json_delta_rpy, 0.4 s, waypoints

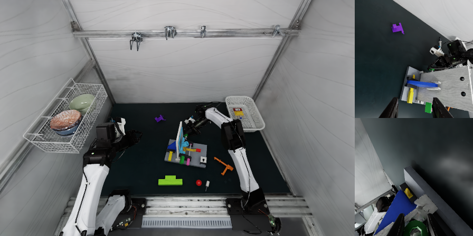R 393 -5 67, -35 77 -54, -8 -60 -80, 26. L 264 242 256, 72 -41 -57, 4 -79 62, 44. Camera -134 37 862, 65 1 -76, 0 -100 -1

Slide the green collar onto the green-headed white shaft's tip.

{"right": {"position": {"x": -1.5, "y": -2.8, "z": -0.6}, "rotation": {"roll": -0.1, "pitch": 0.3, "yaw": 0.0}, "grip": 0.00}, "left": {"position": {"x": -0.1, "y": -0.1, "z": 0.1}}}
